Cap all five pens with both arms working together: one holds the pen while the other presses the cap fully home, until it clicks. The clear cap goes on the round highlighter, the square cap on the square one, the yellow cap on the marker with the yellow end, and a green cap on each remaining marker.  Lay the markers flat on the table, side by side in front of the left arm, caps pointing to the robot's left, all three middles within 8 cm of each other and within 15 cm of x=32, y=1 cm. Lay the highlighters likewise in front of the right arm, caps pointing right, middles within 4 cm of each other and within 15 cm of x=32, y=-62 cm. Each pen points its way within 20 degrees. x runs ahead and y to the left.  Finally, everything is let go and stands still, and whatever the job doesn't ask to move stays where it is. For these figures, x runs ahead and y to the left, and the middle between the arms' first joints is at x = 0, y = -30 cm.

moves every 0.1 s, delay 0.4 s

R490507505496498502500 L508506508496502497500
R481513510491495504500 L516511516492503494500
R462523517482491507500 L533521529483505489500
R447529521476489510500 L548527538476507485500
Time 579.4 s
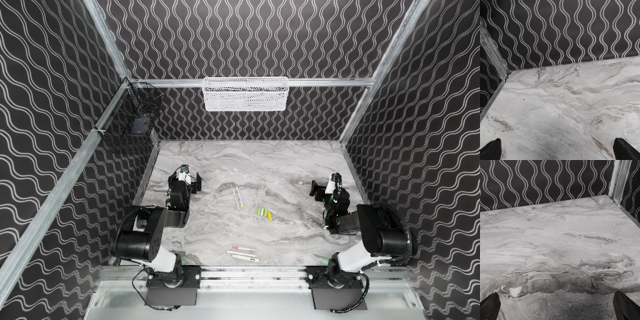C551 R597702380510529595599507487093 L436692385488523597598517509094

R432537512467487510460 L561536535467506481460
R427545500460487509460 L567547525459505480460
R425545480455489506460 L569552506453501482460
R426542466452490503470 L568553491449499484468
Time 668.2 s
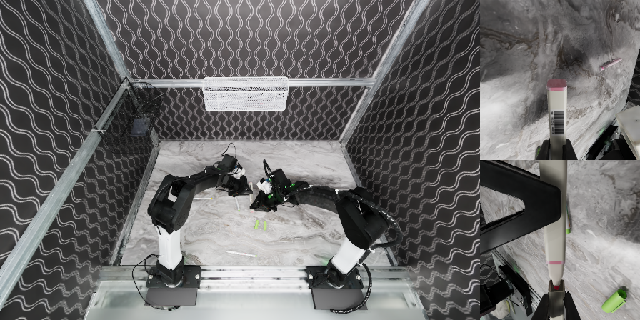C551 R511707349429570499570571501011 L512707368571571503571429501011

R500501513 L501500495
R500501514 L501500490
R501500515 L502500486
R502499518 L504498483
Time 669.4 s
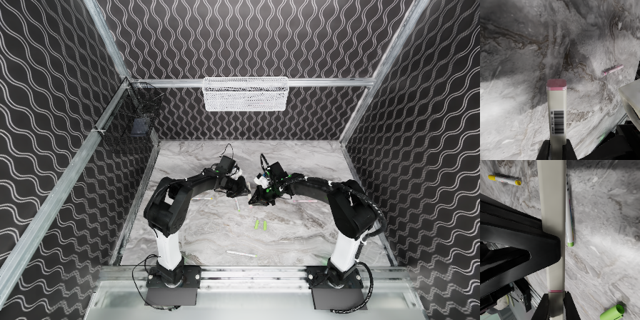C551 R510707354428569493569572505011 L510707368569572508572431504010

R504500516502507499490 L507500485498506498491
R504500516502507499490 L507500486498506498491
R504500508502507499490 L507500494498506499491
R504500499502507499490 L507500502498506499491
R504500493502507499490 L507500509498506499491
R505501486501506498490 L507501514498506498491
R504502486500504498490 L505502512497503498491
R503503486 L501503511497500498491
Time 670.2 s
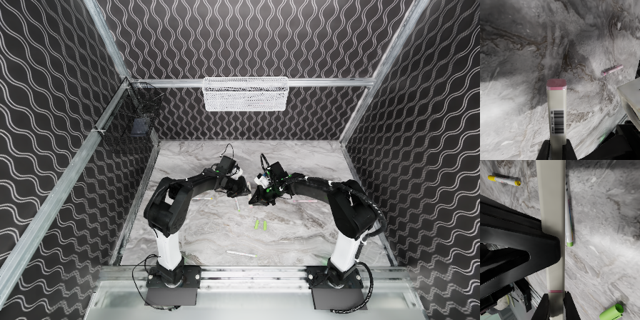C551 R510707354428569493569572505011 L510706368569572508572431503010

R502503492 L499503505497498499491
R502503497500498497490 L499503500497497499491
R501503496500498497490 L499503500497497499491
R500503495500498497490 L498503501497497499491
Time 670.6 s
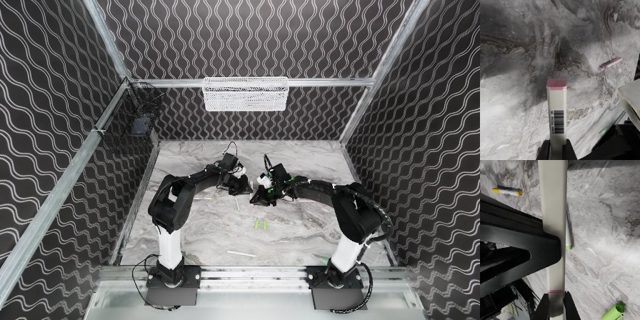C551 R511706355428569500569572500011 L512706368570572503572430497010

R500502496 L498503501497497500491
R500502496 L498502501498498500491
R499502496 L498502501498498500491
R499502496 L498502501498498500491
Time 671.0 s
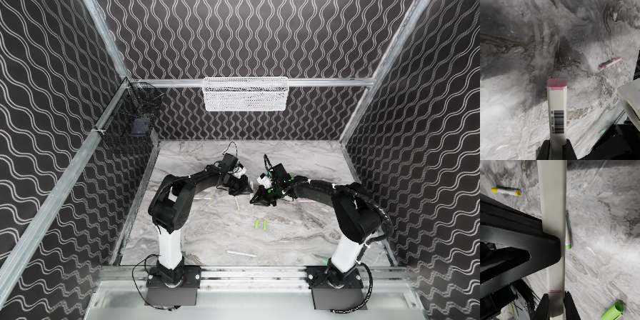C551 R511706355428570500570572500011 L512706368570571503571430498010

R499502496 L498502501498498500491
R500502497 L498502502498498500490
R500501497 L498501502498498500490
R501501498 L498501502
R501501498 L498501502
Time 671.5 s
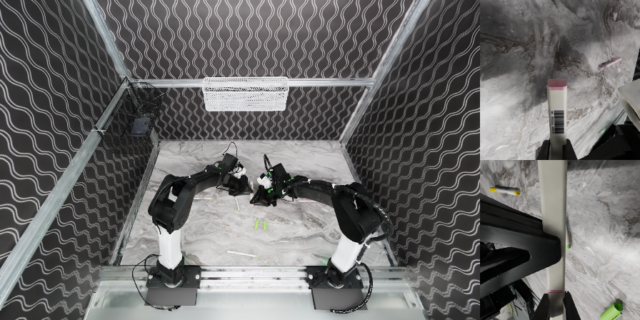C551 R511707355429570500570571500011 L512706368570571503571430498011

R500501498 L498501501
R500501498
R500501498
R500501498
R501501498
R501501498
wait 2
L500501500499499500526
L500501500499499500526
L500501501500500500520
R498498497 L500501503
R497498497498500503490 L500501503503502500500
R497497497498500503490 L500501503503502500500
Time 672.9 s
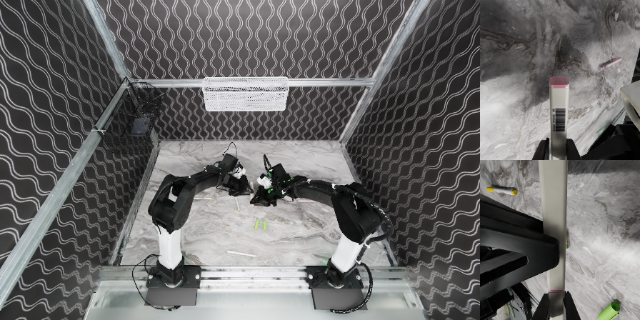C551 R512707355430572500572570501011 L512706368570571502571430501025

R497496498499500503490 L495495503503502500500
R496495500499500503490 L489489503503501500500
R505497506505497500490 L481481502
R515500512511494497490 L477472501
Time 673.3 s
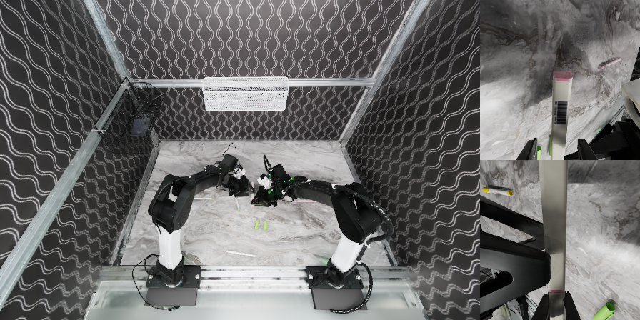C551 R513708355431572500572569502011 L512706367570571501571430503035

R533504521520488490490 L482482502501499507500
R549507528527484484490 L489496503498497514500
R562509530531478478490 L488520507495492528500
R568507530533473474490 L482541506491488541500
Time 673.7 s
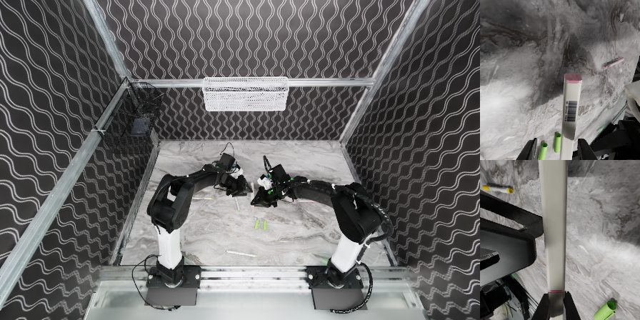C551 R513708354431572500572569503011 L508706368570572501572430504035

R572503525532467471490 L472552503490485550496
R575502519529464469490 L462551500491484554500
R578501511524460468490 L459536499495486548500
R579502505520458467490 L460522500498488542500
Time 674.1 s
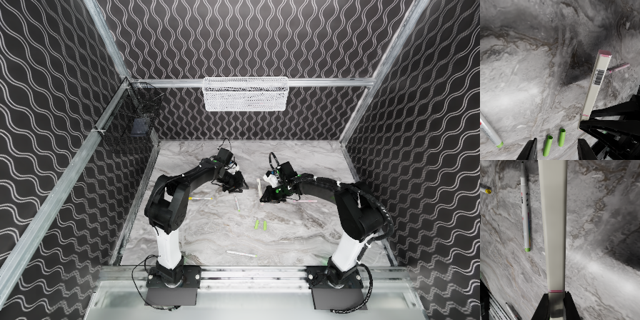C551 R523711360437578505577560522011 L505702370564577503577436506035

R579500498514456467490 L468511499500492529500
R579499493510454467490 L476505499500494520500
R579497487505452468490 L483503498500496513500
R579497481500450469490 L488502499500497509500
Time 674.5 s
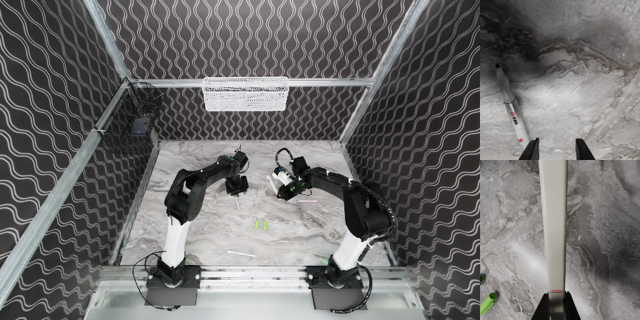C551 R547713368457589514574526562011 L500718371521598500596479520032

R573502476496452473490 L491502499500498507500
R567506474492454475490 L493502499500499506500
R548514477492465482490 L495502499500499505500
R532522479492475487490 L497502499500499504500
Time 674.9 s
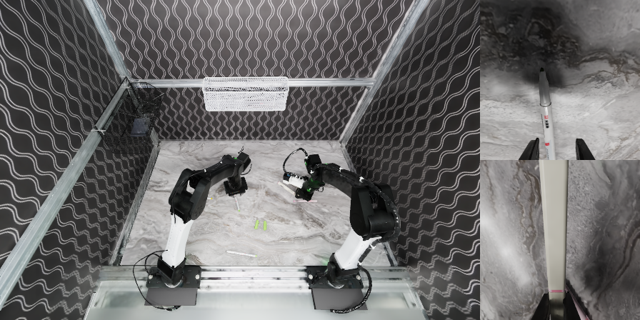C551 R569714368478597512546500589011 L495720371506600500597494524032

R518520482492485491490 L498501499
R512515486493491494490
R510509490494495495490
R509508490494498496490
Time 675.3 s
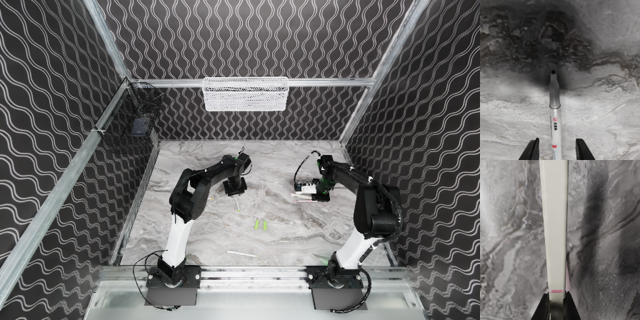C551 R587715365494600507510494599011 L493720371502600500597498525032

R508508488493499496490
R508508487493499496490
R506507487493499497490
R505505489494500498490
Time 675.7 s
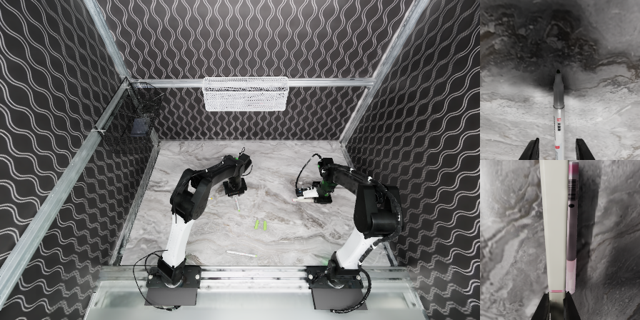C551 R588718364496600507500493600011 L493720371500600500597500526032

R503502493496500499490
R502501496
hold
hold
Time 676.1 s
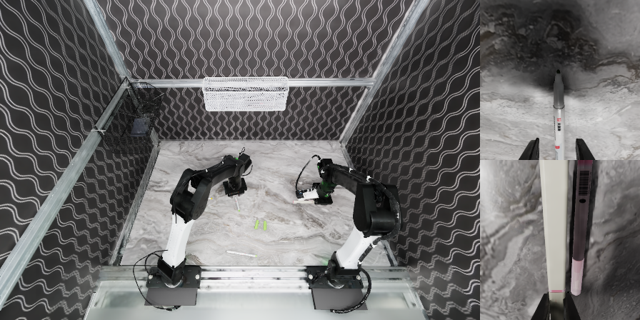C551 R589719363499600504499496600011 L493720371500600500597500526032

hold
hold
hold
R498502502 L501503500
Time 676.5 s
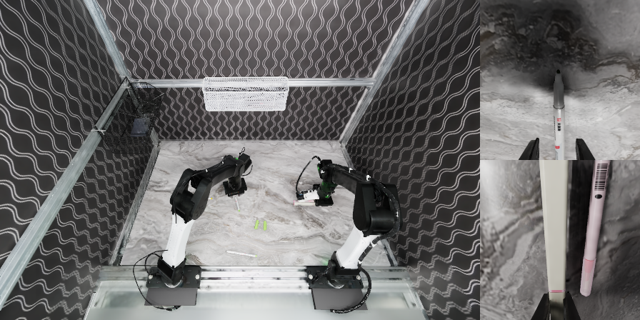C551 R590720361500600500498500600011 L493720371500600500597500526032

R497505502 L501507499
R497508502 L501510499
R498510503 L501513499
R499511503 L500516497
R499510504 L499519495
R498508504 L498517495
R498507504 L498513495
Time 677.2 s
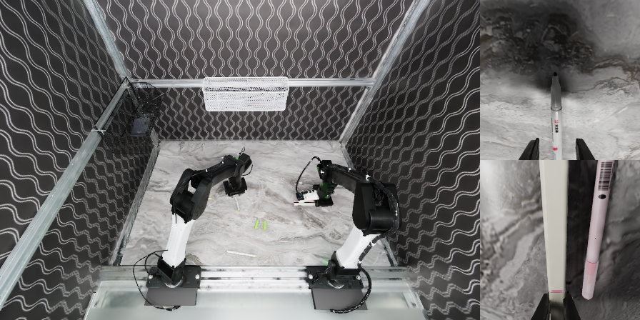C551 R590721361500600499499501600011 L493720372500600501597500526032

R498505504 L499509496
R499503504 L499508495
R498502504 L498508495
R498502503 L498508495
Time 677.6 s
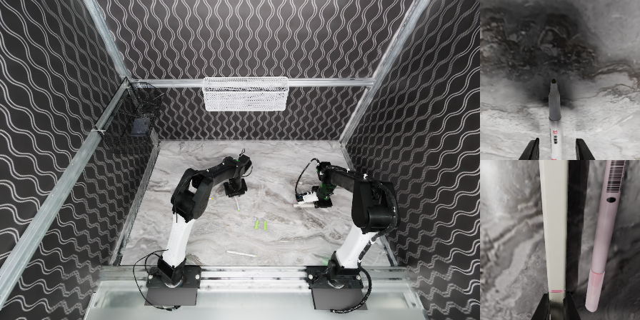C551 R590724360500600499499501600011 L493723372500600502597499526032

R498502503 L499507496
R499501503 L500504497
R499501502 L500502498
hold
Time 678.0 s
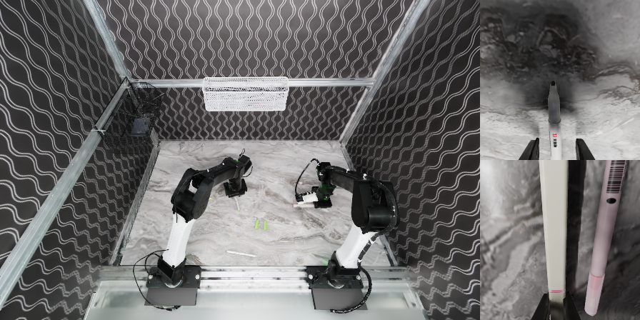C551 R590724361500600499499501600011 L493724372500600502597499526032

hold
hold
hold
R499500500500501500514 L500500500
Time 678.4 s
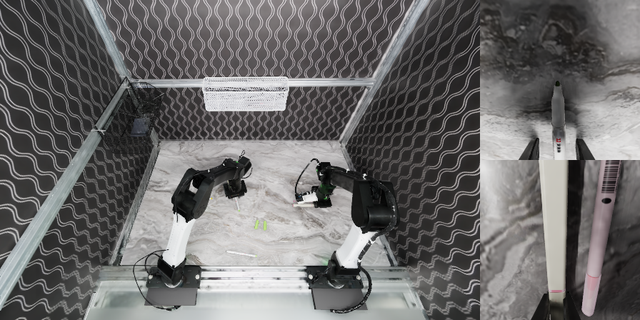C551 R590725361500600500499500600011 L493725371500600501597500526032

R499501500500501500513 L500502500
R499499500500501500511
R499497501
R499494501 L500501500500501500468
